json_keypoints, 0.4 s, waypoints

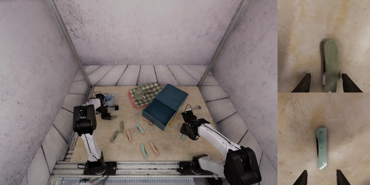R 213 -288 72, 22 -13 -97, -52 -85 0, 46. L 379 310 21, 10 -24 -97, -95 -30 -2, 46. Camera -129 57 903, 66 0 -75, 0 -100 0
{"right": {"points": [186.7, -272.3, 187.9, 230.3, -259.8, 71.9, 195.9, -316.3, 71.8]}, "left": {"points": [367.1, 338.7, 137.4, 347.1, 300.4, 20.7, 410.1, 320.1, 22.1]}}

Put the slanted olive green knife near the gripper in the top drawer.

{"right": {"points": [186.9, -272.3, 187.9, 230.3, -259.7, 71.9, 196.0, -315.9, 71.7]}, "left": {"points": [361.0, 333.6, 120.5, 339.1, 295.4, 4.0, 402.9, 315.0, 4.7]}}
